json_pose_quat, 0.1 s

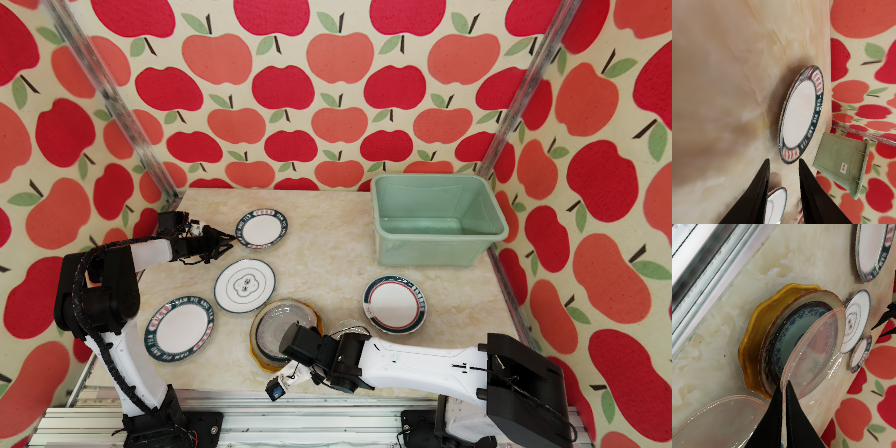R 150 23 76, 36 41 -83, 64 54 55, 5. L 488 278 45, 56 -58 -59, 41 -42 80, 30. Camera -54 -55 793, 63 0 -77, 0 -100 0
{"right": {"position": [0.150, 0.023, 0.076], "rotation": [0.084, 0.393, 0.873, 0.275], "gripper": 0.005}, "left": {"position": [0.488, 0.278, 0.045], "rotation": [0.418, 0.827, 0.336, 0.168], "gripper": 0.030}}

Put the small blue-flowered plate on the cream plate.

{"right": {"position": [0.150, 0.033, 0.060], "rotation": [0.078, 0.379, 0.875, 0.290], "gripper": 0.000}}
